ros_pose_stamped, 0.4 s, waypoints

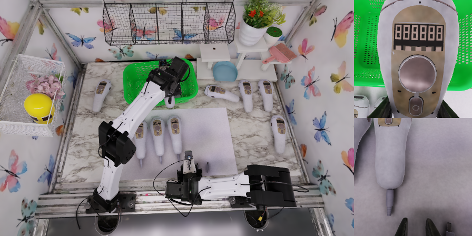R 147 -29 39, 75 1 -66, 4 -100 3, 20. L 445 53 191, 50 4 -86, 16 -99 5, 52. Camera -39 40 894, 44 -3 -90, -3 -100 2
right_pose: {position: {x: 0.1472, y: -0.0287, z: 0.0386}, orientation: {x: 0.911, y: 0.026, z: 0.412, w: 0.005}}
right_gripper: {position: 0.0203}
left_pose: {position: {x: 0.4455, y: 0.0532, z: 0.1908}, orientation: {x: 0.961, y: 0.084, z: 0.262, w: 0.002}}
left_gripper: {position: 0.0524}

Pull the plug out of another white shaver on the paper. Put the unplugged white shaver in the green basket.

right_pose: {position: {x: 0.1684, y: 0.0060, z: 0.0465}, orientation: {x: 0.888, y: 0.053, z: 0.457, w: -0.015}}
right_gripper: {position: 0.0207}
left_pose: {position: {x: 0.5069, y: 0.0730, z: 0.2176}, orientation: {x: 0.940, y: 0.077, z: 0.331, w: 0.029}}
left_gripper: {position: 0.0119}
